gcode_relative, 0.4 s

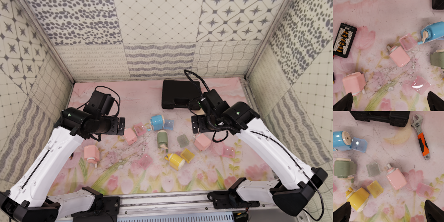R 251 -171 260, 43 5 -90, 9 -100 -2, 93. L 260 214 260, 44 -2 -90, -9 -100 -2, 93. Camera -100 9 906, 55 -3 -84, -5 -100 0

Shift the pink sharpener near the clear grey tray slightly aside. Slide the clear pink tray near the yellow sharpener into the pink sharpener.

T1 G91 G1 X-3.6 Y3.4 Z-0.4 A-0.1 B0.9 C0.4 S93.4
T2 G91 G1 X-3.5 Y-3.3 Z0.2 A-0.1 B0.9 C0.0 S93.4
